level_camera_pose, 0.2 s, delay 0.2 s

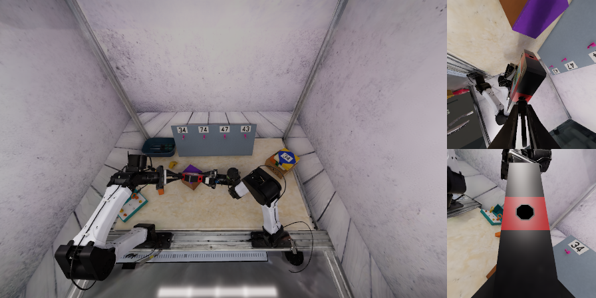R -130 713 418, -99 -7 8, 11 -60 79, 30. L -233 635 371, 79 51 33, -13 -38 92, 11. Camera 893, 0 75 66, 100 0 0
R467678355401493508511440579030 L442659343579551533487462592011

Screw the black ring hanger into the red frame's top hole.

R468678355401492509512440579000 L442658343580551532488462592000
